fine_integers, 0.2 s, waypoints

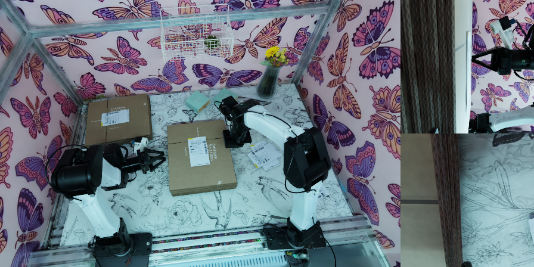R 338 -122 87, -1 5 -100, 8 -100 -5, 0. L 307 172 89, 27 -96 -8, 1 -8 100, 48. Camera -82 12 876, 53 0 -85, -4 -100 -3
33796,-12157,8705,-30930,-1190,81,0,30700,17227,8908,16378,2196,2150,4755

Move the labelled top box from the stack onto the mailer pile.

33807,-12151,8716,-30929,-1184,75,0,30086,17012,8925,16307,2246,1892,4768
